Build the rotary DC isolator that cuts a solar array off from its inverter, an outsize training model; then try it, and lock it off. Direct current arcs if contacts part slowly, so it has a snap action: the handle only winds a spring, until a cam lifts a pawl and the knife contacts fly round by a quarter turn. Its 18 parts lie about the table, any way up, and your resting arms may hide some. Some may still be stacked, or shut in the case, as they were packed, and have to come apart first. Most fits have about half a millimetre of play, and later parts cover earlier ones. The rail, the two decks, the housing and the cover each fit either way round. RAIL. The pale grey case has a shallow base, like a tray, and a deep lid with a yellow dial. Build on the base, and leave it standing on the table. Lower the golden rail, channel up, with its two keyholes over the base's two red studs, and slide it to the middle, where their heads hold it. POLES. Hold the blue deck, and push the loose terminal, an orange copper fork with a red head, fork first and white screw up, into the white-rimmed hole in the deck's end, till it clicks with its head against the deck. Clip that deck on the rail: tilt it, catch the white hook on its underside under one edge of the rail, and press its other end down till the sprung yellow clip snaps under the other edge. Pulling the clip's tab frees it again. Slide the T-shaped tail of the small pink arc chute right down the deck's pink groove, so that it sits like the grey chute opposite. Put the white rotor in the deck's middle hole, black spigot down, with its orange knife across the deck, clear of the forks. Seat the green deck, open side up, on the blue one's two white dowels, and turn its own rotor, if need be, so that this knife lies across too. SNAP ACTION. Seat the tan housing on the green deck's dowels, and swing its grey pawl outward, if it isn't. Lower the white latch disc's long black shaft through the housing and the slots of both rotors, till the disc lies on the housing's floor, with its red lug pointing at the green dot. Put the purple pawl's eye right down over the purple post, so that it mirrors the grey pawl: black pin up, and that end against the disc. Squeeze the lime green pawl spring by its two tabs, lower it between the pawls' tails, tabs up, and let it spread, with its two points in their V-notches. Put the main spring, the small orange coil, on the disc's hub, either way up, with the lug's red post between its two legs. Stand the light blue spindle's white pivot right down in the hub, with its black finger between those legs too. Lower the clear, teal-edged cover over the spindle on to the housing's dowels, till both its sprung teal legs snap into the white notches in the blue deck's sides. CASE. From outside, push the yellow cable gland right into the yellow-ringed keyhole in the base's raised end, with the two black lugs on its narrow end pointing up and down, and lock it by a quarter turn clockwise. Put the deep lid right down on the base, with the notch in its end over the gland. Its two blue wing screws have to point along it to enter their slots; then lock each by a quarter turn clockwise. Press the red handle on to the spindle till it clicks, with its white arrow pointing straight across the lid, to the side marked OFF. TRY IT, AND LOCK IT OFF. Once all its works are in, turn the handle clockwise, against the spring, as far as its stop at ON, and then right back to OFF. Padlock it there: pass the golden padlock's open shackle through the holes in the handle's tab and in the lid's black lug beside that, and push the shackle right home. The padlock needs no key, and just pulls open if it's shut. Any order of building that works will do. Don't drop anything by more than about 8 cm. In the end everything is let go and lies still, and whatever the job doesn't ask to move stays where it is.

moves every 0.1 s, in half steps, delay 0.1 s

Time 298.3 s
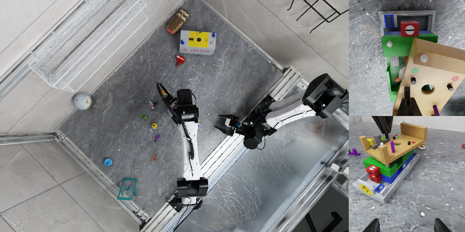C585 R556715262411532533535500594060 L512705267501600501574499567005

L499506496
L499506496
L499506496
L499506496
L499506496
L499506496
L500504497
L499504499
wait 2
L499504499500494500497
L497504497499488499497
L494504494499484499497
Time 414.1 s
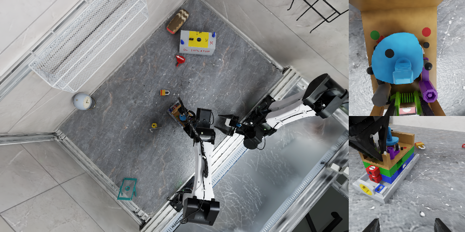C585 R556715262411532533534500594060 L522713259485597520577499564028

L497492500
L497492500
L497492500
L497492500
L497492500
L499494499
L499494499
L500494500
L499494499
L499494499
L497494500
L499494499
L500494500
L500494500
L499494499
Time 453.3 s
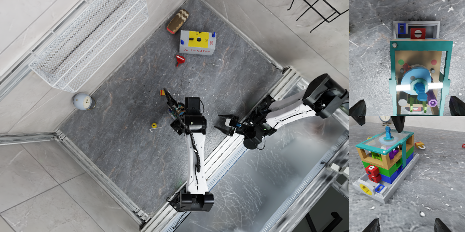C585 R556715262411532533534500594060 L510702264485598510570503571093

L408488485489430447500
L400500487492424445500
L405508490494424445500
L420520488494430448500
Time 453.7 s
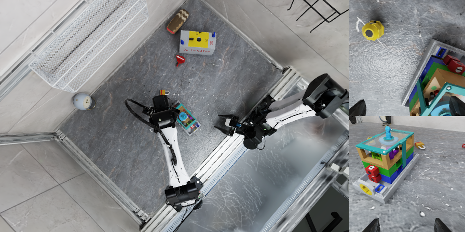C585 R556715262411532533534500594060 L490704260504600499540499592093

L430526490497434450500
L441524496500442456460
L446516499502448462460
L462502509506460472468
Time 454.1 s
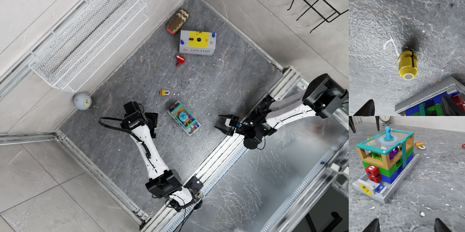C585 R556715262411532533534500594060 L475714255525597496506502600064

L474492513508470479489
L493480515509482486494
L501474518509490489500
L508470517509494492500
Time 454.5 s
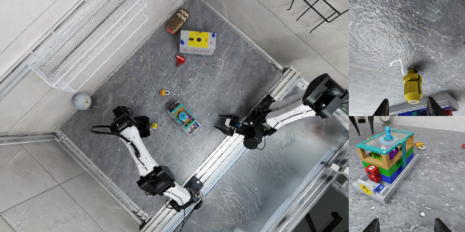C585 R556715262411532533534500594060 L469718254532595499492503600043

L508472517510494493500
L509472516510494493500
L509474516510496493500
L505474514509496495500
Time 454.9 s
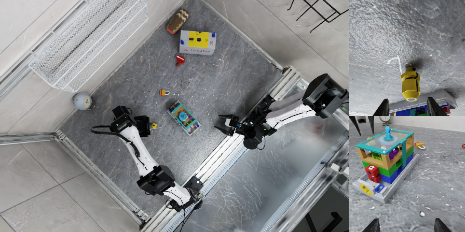C585 R556715262411532533534500594060 L469717255534594501491503600043

L503478511506498497500
L501486507
L501494501
hold
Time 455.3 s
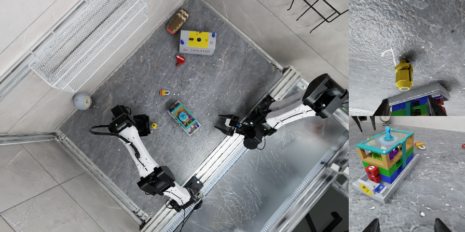C585 R556715262411532533534500594060 L470714257536593504490500599043

hold
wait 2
L504516502503496492500
L510530502505492482500
L513542499505490479500
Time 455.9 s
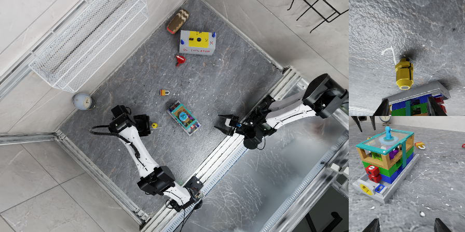C585 R556715262411532533534500594060 L470714257537593505489499599043

L510548499505490479500
L506542500503494486500
L508538506503498492500
L508536506
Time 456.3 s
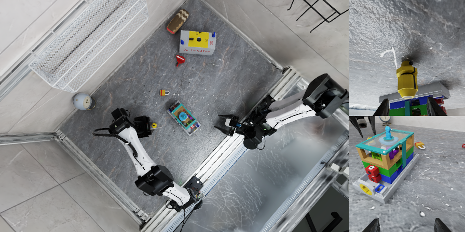C585 R556715262411532533534500594060 L472718256545589508485499599043

L511536506
L510530505
L510530502
L511530500499500496500
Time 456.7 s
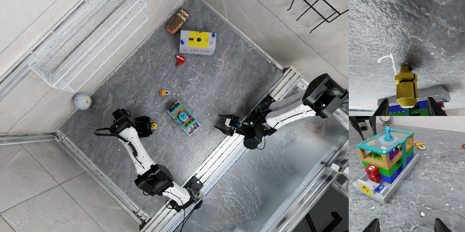C585 R556715262411532533534500594060 L472721256545589508485498599043

L514530500
L513526502
L513524502
L510520502
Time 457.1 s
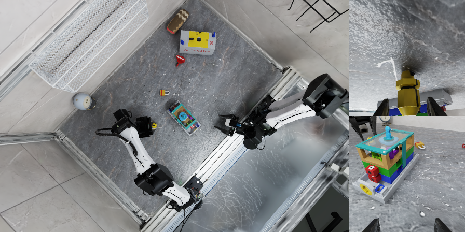C585 R556715262411532533534500594060 L473723256546588508484499599043

L508516503
L507516502
L508516500
L508514500
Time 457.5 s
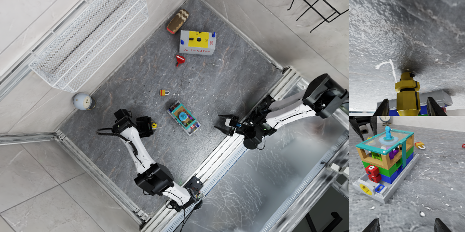C585 R556715262411532533534500594060 L474723256546588509484499599043

L506512500
L501506501
L500504500
hold
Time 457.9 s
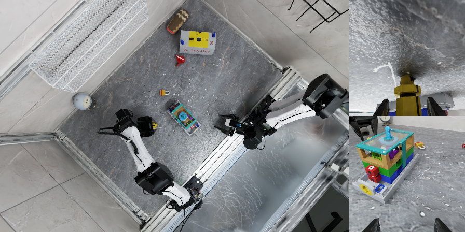C585 R556715262411532533534500594060 L474725256547588508485499599043

hold
L499500499500500500460
L499500499500500500460
L499500499500500500478
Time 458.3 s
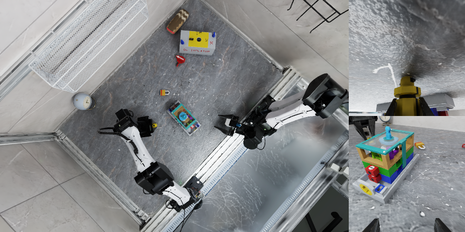C585 R556715262411532533534500594060 L474725256547588508485499599023

L499500499500500500478
L499500499500500500478
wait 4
L497480500500500503490
L494460500500502506490
L483452508508506520490
L468446516516512534490
L466442516525522559490
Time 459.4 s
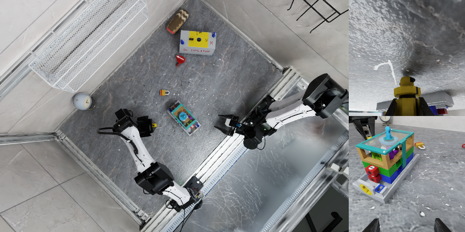C585 R556715262411532533534500594060 L474724256546589508485499599023

L466432519536532579490
L470424520545542597490
L461422531552546610490
L457428536555548616490
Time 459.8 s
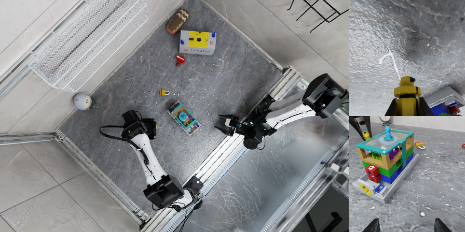C585 R556715262411532533534500594060 L475719254520597513503486599023

L451432544560548619490
L449428551565546621490
L448416558570546624490
L452406562576544624490
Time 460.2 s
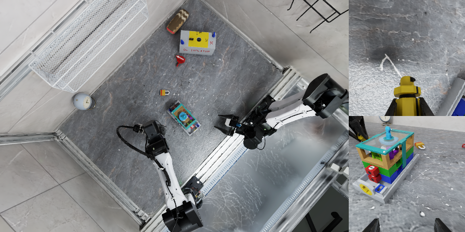C585 R556715262411532533534500594060 L478719251483593532539477589023

L457398563580544625490
L465412550573540615490
L472426537569538611490
L477440528557532595490
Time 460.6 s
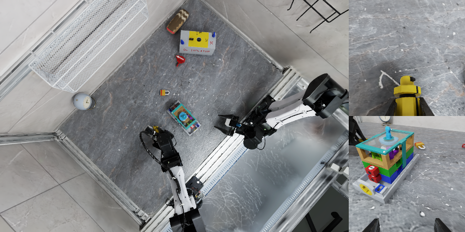C585 R556715262411532533534500594060 L478723250459572556568483571023

L477456522547528582490
L478466523541518563490
L477458530537510548490
L478460529529504533490
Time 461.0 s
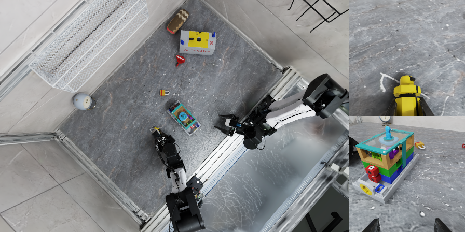C585 R556715262411532533534500594060 L478729248452553570581496558023

L482468522522500523490
L485474517518498516490
L487480512515498513490
L488488508510498510490
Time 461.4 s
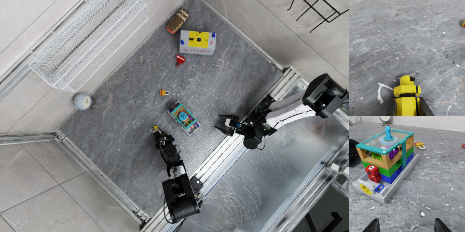C585 R556715262411532533534500594060 L477730250450545574582499557023

L490496504507498510490
L491496503504498507490
L493496501503498506490
L493496498500498506490
